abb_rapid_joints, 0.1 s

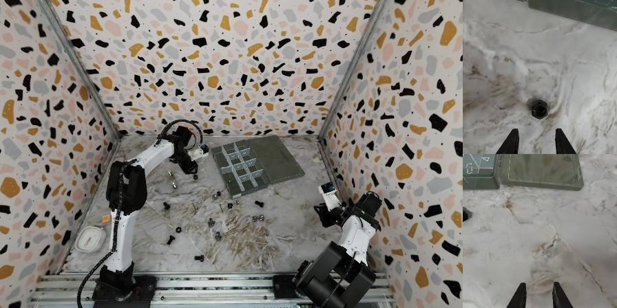R joints -45 66 38 -38 -40 -56, 246 -397 123, 68 24 -69, 33 -94 0, 25. L joints -18 131 112 -56 11 36, 467 116 68, 16 -26 -95, -82 -57 1, 33. Camera -131 -47 883, 65 -2 -76, -1 -100 1
T_ROB_R: MoveAbsJ [-45.1,65.8,38.1,-38.1,-40.3,-55.8], vmax, fine, tool0;
T_ROB_R: g_MoveTo 24.7;
T_ROB_L: MoveAbsJ [-18.3,131.3,111.6,-56.4,11.1,35.7], vmax, fine, tool0;
T_ROB_L: g_MoveTo 32.5;

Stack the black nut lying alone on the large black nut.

T_ROB_L: MoveAbsJ [-18.9,131.9,112.4,-58.5,8.4,35.6], vmax, fine, tool0;
T_ROB_L: g_MoveTo 32.8;
